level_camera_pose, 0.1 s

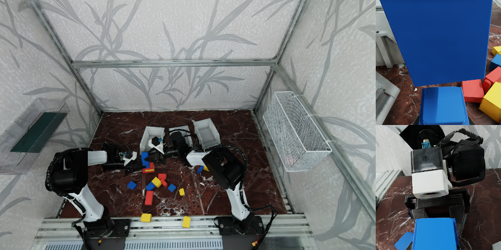R -208 732 393, -98 15 -13, -11 14 98, 31. L -244 807 388, 95 28 11, 11 -1 -99, 31. Camera 886, -1 78 63, 100 1 0
R448683348402515487489514598031 L439702347595528511511499401031

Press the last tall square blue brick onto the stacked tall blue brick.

R448684349402515487489514598000 L439702347595528511511499401000
